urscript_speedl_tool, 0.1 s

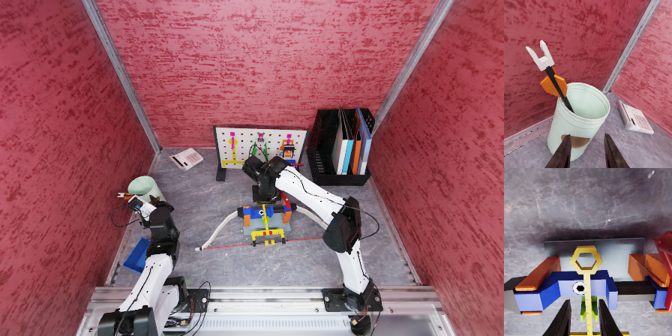R 61 729 425, -2 99 13, 100 1 7, 26. L -370 684 398, -64 12 76, 69 -34 64, 33. Camera 879, 1 77 63, 100 -2 0

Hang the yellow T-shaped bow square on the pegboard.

speedl(in_tool([-0.001, -0.004, -0.002, 0.02, 0.02, -0.01]), a=5) # right
rq_move(186) # right
speedl(in_tool([0.007, -0.015, 0.009, 0.14, 0.08, -0.10]), a=5) # left
rq_move(169) # left
